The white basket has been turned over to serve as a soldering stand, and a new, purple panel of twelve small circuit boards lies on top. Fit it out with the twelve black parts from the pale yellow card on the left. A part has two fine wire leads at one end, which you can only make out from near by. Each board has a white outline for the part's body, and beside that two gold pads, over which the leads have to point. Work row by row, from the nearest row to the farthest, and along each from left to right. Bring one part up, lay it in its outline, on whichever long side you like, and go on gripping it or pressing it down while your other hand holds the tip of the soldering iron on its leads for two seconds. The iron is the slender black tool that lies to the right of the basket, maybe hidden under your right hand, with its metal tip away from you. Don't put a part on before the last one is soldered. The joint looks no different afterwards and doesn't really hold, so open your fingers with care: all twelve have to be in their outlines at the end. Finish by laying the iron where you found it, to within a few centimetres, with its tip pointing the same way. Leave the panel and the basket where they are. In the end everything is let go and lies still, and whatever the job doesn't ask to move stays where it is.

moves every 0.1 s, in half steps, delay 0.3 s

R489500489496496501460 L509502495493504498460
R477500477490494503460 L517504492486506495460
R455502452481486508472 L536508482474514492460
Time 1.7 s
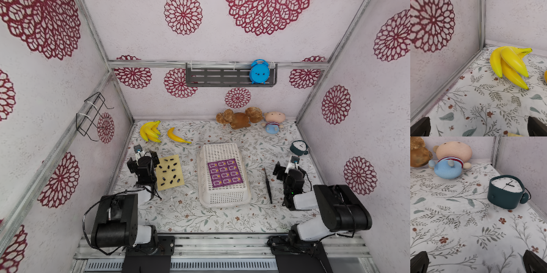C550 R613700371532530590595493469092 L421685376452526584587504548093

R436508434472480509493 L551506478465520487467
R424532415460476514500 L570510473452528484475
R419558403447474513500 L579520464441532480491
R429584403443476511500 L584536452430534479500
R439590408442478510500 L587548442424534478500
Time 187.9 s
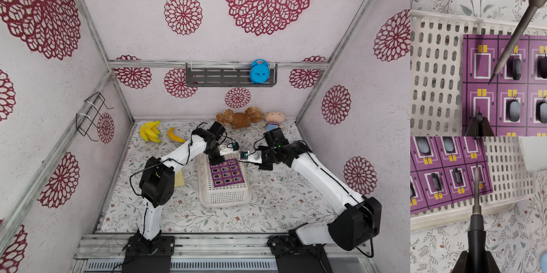C550 R559675361467587537504462592015 L524687367540591509519501402004

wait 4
R494502502 L500504500500500500500
R490504503 L503510498500502500500
R490504503 L503510498
R489508506 L500514497
R489510506 L499518496
R489512506 L498518494
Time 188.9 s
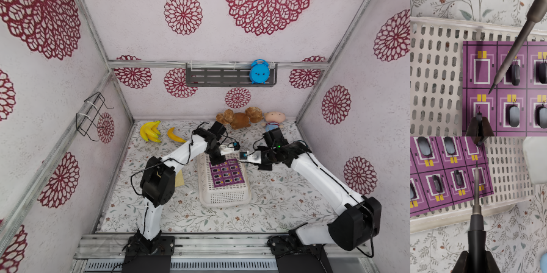C550 R558675361467587537504462592015 L525687367541591509518502402004

R491512505 L497520492
R494514505 L494524492
R496514505 L495522491
R498514504 L494522492
R498510504 L495520491
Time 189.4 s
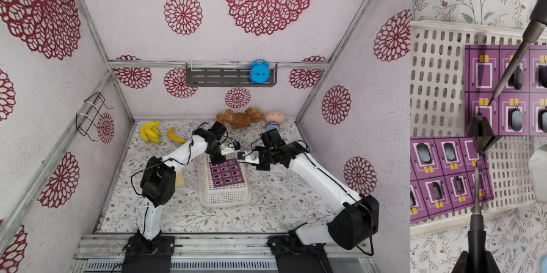C550 R556676361467587537504462592015 L525687368542590510518503402004

R498508504 L495518491
R500506503 L494518489
R500506503 L493518491
R500506503 L494514492
R500506503 L498506497
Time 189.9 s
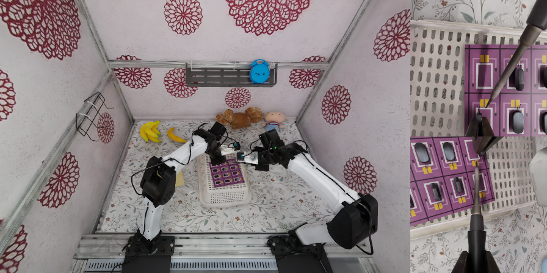C550 R555677362467587538504462592015 L525688368542590510518503402004

R501504502
hold
hold
hold
L500502500
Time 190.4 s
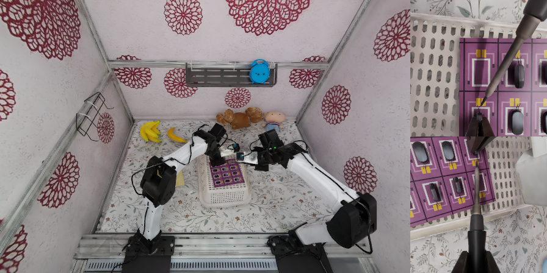C550 R555678362467587537504462592015 L525690367541591509518501402004

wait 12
L499500498
hold
hold
hold
hold
hold
hold
hold
hold
hold
hold
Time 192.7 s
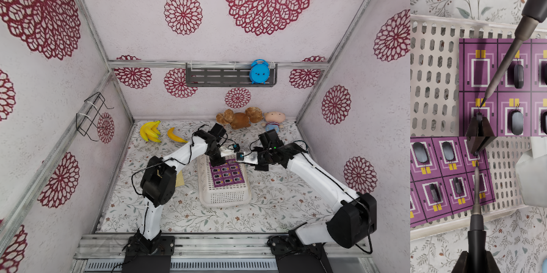C550 R555678362467587537504462592015 L525690367541591509518501402004

hold
hold
hold
hold
hold
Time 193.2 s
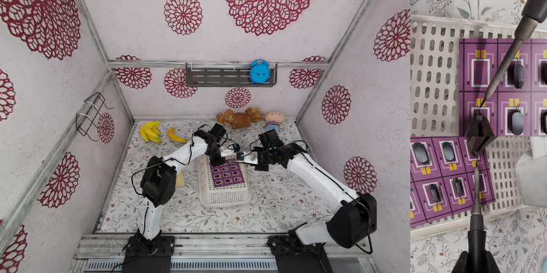C550 R555678362467587537504462592015 L525690367541591509518501402004

hold
hold
hold
R502496499 L497498500500500500519
R502494499 L497494500500500500519
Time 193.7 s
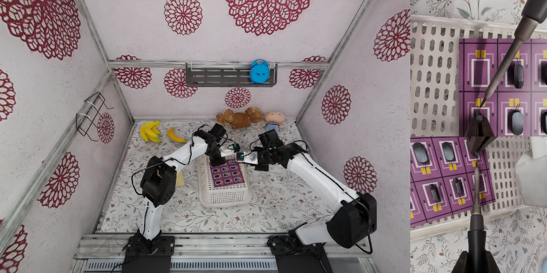C550 R555678362467587537504462592015 L525690367541591509518501402004

R506488498 L498488501500500500512
R509482495 L496484505
R519474495 L496478505
R529464495 L499470508
R546456497 L504460505
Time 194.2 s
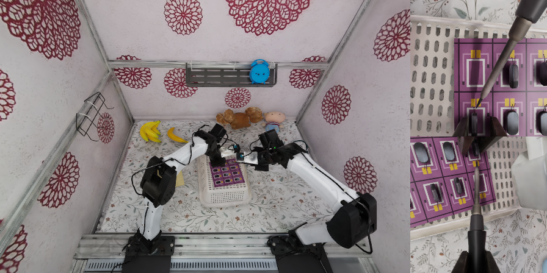C550 R556678361468587537504463593015 L525690366541591508517500401022

R558452496 L509450505
R566456497 L526454500506498495500
R566462497502494503490 L540462489506500495500
R555470495501492502490 L548472483505498496500
R546474494501490502490 L546474484505498494500
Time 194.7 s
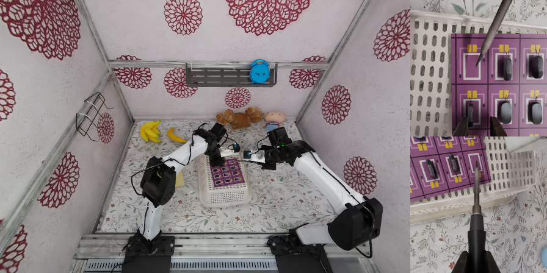C550 R564674362469587538506462592015 L524688365539592506517499401022

R531474494502490503490 L541474494505496494500
R523476494501492504490 L536476500507494492500
R508478494501492504490 L531476507507494492500
R498480494501494504490 L529476511505494491500
R494484495501496504490 L522474516507494489500
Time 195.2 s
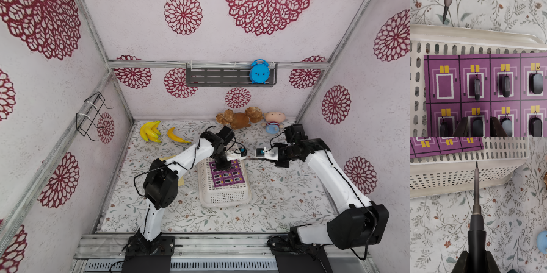C550 R577672363470588538505462592015 L531687358537593505515499401022

R494486495501496504490 L520474520507496489500
R494486495 L519474521508496491500
R494486495 L518474519508498491500
R495486496 L519474518508498491500
R499488498 L519474518507498489500
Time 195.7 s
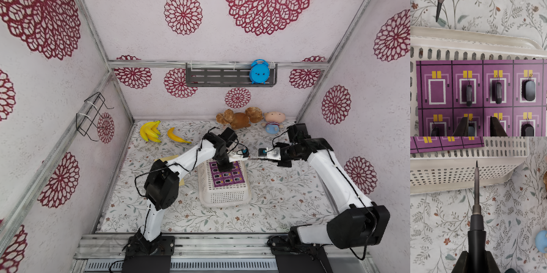C550 R578671363469588537504462592015 L532687357537593505516499401022

R499492498 L518478516505498491500
L513486513504498495500
L508494507
hold
L499508498
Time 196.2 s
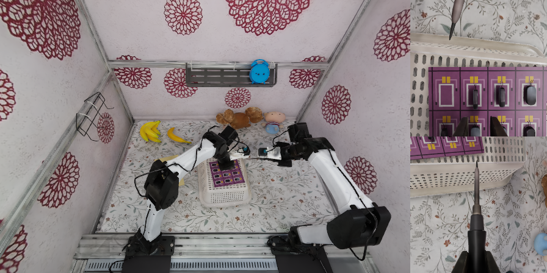C550 R577669362467587537503462592015 L534684359540591508517501401022

L499506498
L499504498
L499504498
hold
hold
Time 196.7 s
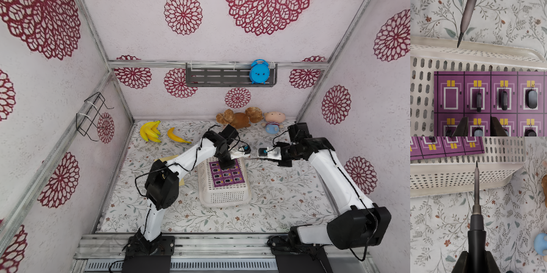C550 R577669362467587537503462592015 L534684360541591509518502402022

hold
L502506499499500498496
L506510501
L511518501
L517526502
L516530501
L512530499
L506524498
L503520498
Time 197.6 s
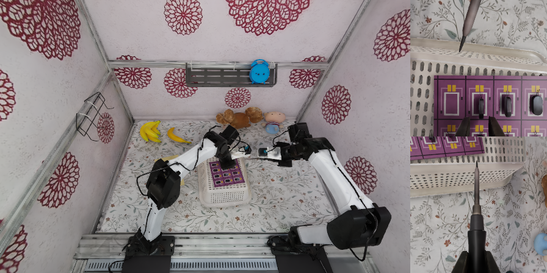C550 R577669362467587537503462592015 L536686361541591509518502402019

L503514498
L502512496
L502510496
L501510494
L501508494
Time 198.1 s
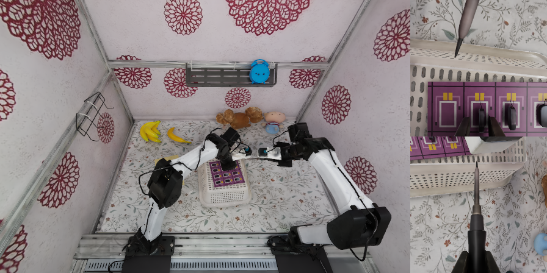C550 R577669362467587537503462592015 L537688361541591509518502402019

L499508496
L499508496
L500506497
hold
hold
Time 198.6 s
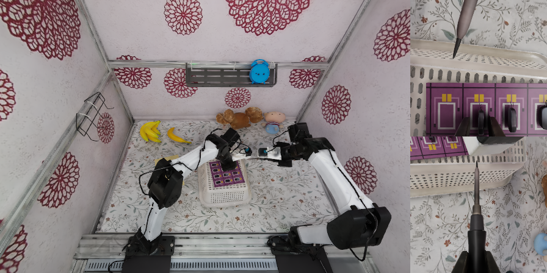C550 R577669362467587537503462592015 L537689361541591509518502402019

hold
hold
L500500500500500500487
L500500500500500500487
L500500500500500500495
hold
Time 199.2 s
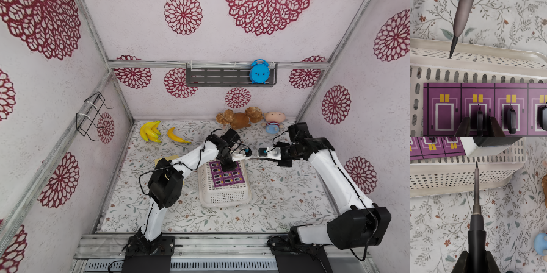C550 R577669362467587537503462592015 L537690361541591509518501402015

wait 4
L500498500
L500496500
L501496502
L504496502
L505494504
L506494505
L505496504
L504498502
hold
hold
